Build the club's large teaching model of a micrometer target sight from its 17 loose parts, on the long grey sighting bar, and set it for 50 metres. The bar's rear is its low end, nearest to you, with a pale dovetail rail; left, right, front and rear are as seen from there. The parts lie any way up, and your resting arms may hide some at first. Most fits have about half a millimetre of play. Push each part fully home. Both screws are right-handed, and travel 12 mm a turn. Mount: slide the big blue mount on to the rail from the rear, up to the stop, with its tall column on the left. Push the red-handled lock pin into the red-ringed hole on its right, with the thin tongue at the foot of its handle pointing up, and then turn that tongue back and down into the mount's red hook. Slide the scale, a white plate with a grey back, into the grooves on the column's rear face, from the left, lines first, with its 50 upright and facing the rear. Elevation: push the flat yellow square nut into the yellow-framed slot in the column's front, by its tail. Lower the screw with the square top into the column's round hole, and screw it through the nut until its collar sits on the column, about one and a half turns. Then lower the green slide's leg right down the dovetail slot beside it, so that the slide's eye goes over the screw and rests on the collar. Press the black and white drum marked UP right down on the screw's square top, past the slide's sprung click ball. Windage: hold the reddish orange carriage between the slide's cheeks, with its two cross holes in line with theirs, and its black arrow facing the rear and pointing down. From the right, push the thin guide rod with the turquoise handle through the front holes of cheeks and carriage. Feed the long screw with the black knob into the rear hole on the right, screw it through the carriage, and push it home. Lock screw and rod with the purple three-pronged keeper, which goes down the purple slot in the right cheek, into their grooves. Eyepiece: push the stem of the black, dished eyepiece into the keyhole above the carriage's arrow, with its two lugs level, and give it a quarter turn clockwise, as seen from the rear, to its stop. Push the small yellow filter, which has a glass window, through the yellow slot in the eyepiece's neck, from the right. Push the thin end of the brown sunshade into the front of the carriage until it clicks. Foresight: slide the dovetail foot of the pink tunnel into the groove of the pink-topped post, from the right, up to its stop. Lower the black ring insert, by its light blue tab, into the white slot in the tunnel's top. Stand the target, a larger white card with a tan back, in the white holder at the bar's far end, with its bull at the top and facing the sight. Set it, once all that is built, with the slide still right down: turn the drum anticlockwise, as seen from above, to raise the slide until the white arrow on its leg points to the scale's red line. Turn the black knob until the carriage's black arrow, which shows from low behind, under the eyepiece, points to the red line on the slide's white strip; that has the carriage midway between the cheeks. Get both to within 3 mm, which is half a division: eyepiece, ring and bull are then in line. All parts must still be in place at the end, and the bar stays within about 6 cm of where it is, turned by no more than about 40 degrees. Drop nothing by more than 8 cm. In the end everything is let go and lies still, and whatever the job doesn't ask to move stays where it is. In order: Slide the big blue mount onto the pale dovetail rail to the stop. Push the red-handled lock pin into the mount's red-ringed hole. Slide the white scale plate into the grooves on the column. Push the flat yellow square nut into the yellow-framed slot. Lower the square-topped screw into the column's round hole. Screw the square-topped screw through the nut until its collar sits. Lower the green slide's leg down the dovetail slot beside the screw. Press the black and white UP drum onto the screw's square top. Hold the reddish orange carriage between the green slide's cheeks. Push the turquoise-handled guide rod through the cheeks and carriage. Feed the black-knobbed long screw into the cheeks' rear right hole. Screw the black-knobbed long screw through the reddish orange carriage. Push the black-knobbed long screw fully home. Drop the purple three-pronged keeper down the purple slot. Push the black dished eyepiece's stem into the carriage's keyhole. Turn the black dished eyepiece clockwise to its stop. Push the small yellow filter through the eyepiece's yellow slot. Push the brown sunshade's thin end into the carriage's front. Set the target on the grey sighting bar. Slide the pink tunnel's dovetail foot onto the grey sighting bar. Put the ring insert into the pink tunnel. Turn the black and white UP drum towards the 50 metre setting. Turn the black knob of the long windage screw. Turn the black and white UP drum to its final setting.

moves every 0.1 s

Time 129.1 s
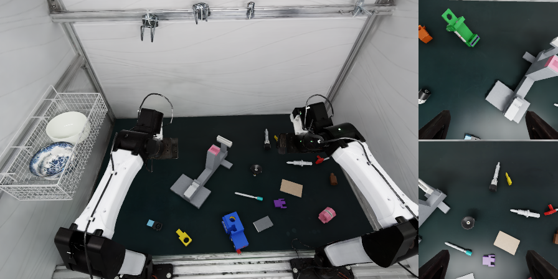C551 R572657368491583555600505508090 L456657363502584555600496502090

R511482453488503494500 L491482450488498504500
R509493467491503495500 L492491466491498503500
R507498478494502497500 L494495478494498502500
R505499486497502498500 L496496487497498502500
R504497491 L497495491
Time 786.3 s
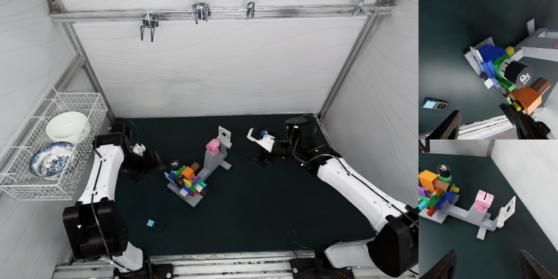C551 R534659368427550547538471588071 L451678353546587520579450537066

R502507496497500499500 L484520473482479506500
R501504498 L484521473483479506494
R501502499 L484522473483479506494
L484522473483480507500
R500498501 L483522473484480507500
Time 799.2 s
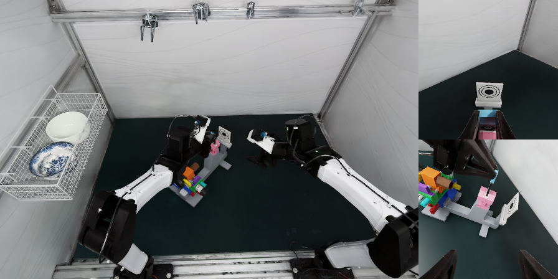C551 R535661367428552546537473589071 L501661387560525576579497439021

L503489502506502499490
L503489501506502499490
L502489501506502499490
L501490501505501499490
L501492501504500499490
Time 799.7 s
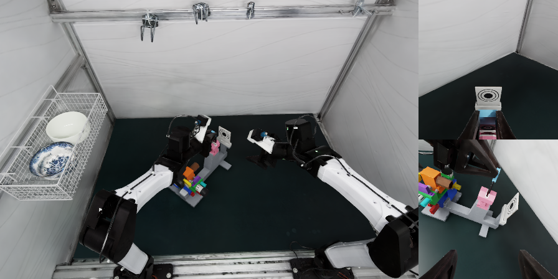C551 R535661367428552546537473589071 L502659387561522576578500437021

L500496501
hold
hold
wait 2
L499503499497500501490
L498505498495500502490
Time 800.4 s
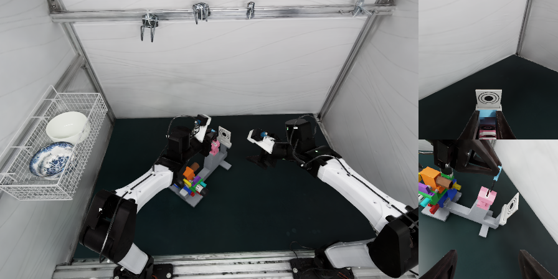C551 R535661367428552546537473589071 L502658387561520576578500437021

L498505498496500502490
L498502499497500502490
L498499499
L499497500
L499496500
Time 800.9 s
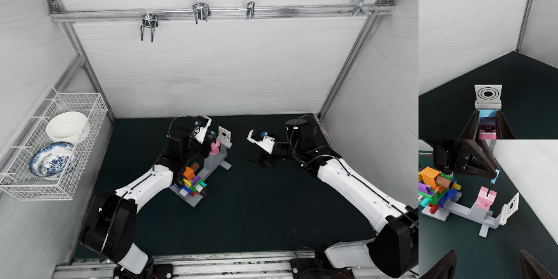C551 R535661367428552546537473589071 L502661387561524576578500437021

L499496500
L499495500
L499493501
L499492501
L500493500
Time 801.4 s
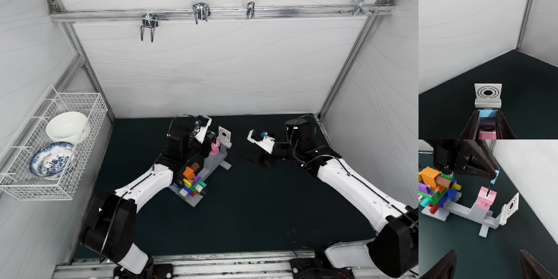C551 R535661367428552546537473589071 L502661387561525575578499437021

L500495500
L500497499
L499497499
L499499500
L499500501500500500490
L499502500
L500503500
L501504500499500500490
L501505500
L501505500
L500505500
L500505500
L500505500
L500505500
L500505500
L500504500
L500504500
L500504500
L500504500
L500504500
L500503501
L500503501
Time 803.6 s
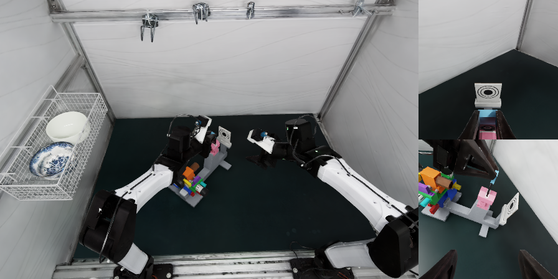C551 R535661367428552546537473589071 L502661387561525575578499437021

L500502501
L500502501
L500502501
L501502500
L501502500
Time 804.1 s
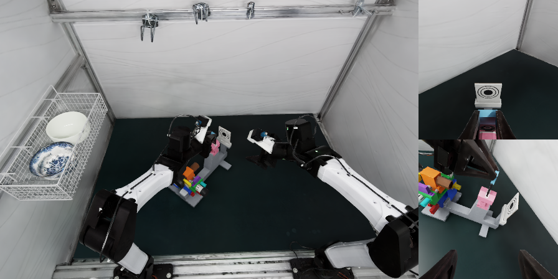C551 R535661367428552546537473589071 L502661387561525575578499437021

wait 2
L500502500
L500503500499500500490
L499505500
L498507501
L498509500
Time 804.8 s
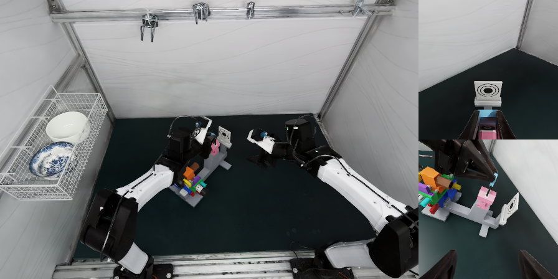C551 R535661367428552546537473589071 L502663387561526575578499437021

L499510500
L499511500499500500490
L499510500
L499508500
L499509500
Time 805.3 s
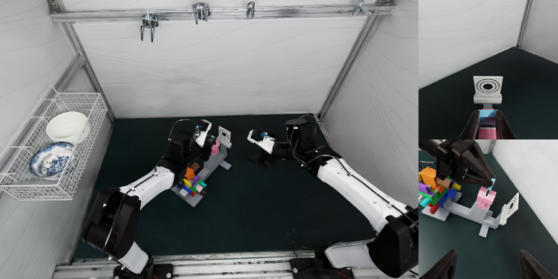C551 R535661367428552546537473589071 L502667386561526575578499437021

L499510500
L499511500
L499512500
L499512500
L499511500
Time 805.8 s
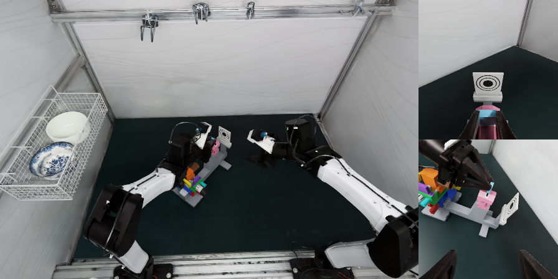C551 R535661367428552546537473589071 L502669387561525575578499437021

L499508499
L498508499
L498508499497500501490
L499508499497500501490
L499508499497500501490
L498508499497500501490
L499508499497500501490
L499507499497501501490
L499508499497501501490
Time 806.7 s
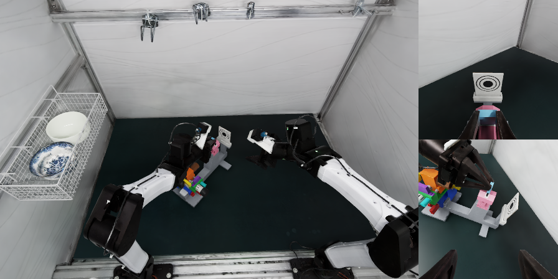C551 R535661367428552546537473589071 L502669387561524575578499437021

L499507499497500502490
L499507500497500502490
L499507500497500502490
L499507499497500502490
L499507500497500502490
L499507500497500502490
L499507499
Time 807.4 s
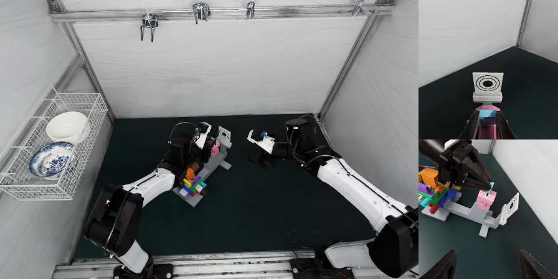C551 R535661367428552546537473589071 L502669387562525575577499437021

L499506499
L499507499
L499506499
L499503500499500500490
L499500500
L499500500500500500532
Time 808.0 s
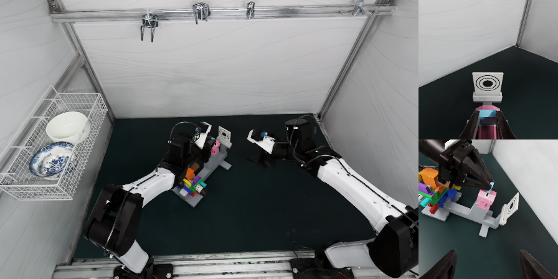C551 R535661367428552546537473589071 L501670386562527574577498437026

L499501500500500500532
L500496501502500499521
L502477503509500496500
L504464505513500494500
L504461506514500493500
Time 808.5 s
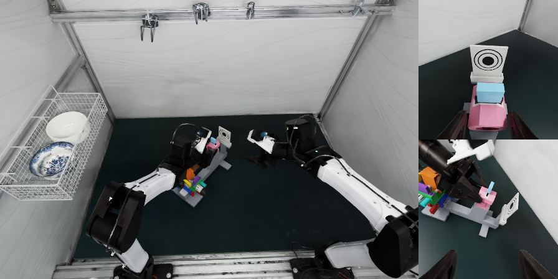C551 R535661367428552546537473589071 L500680385560538570578494437052

L504461506514500493500
L504462506514500494500
L498463499513500494500
L492465491511500495500
L484467486508502501500
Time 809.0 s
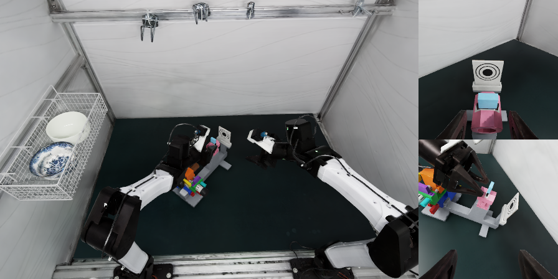C551 R535661367428552546537473589071 L499672383561530573578497437052

L478471486506504507500
L478477491504506515500
L482483495502508521500
L486487499501510524505
L487492499500511525505
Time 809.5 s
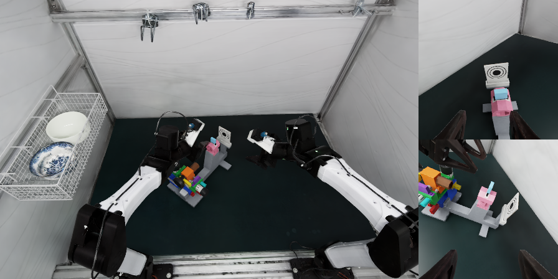C551 R535661367428552546537473589071 L491662382559536572574512434054

L486499497498511526505
L486503497497512526500
L486508497495513526500
L486513497494513526500
L486517496493513526500
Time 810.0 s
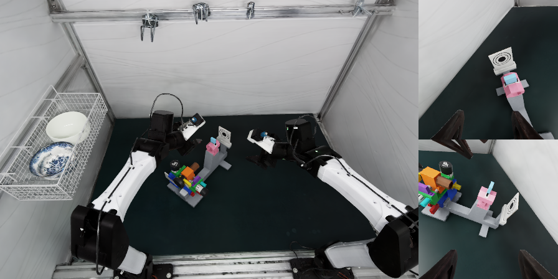C551 R535661367428552546537473589071 L485657382553555564557533425058

L486517494493514525500
L485517494493514525500
L483517494492514525500
L483518493492515524505
L483518491491515524505
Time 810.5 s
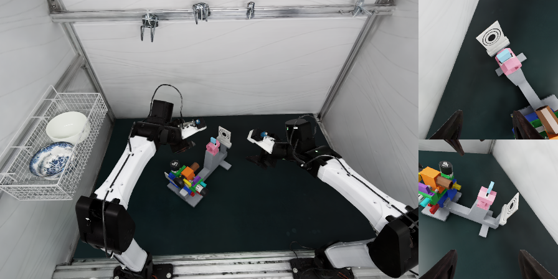C551 R535661367428552546537473589071 L480659380545573552533540415062

L483519489491515523500
L483519489490515522500
L483520488490515521500
L483520488489515520500
L484520487489515519500
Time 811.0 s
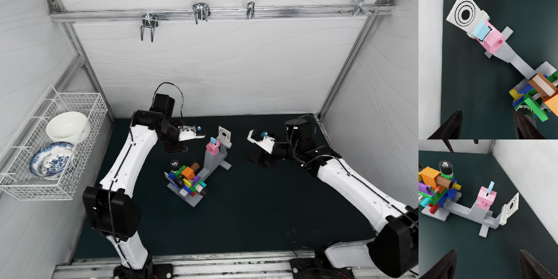C551 R535661367428552546537473589071 L475662377533586538508537408063

L485518487489515518500
L485518486489515517500
L486518486488515516500
L487518485488514516500
L488518485488514515500
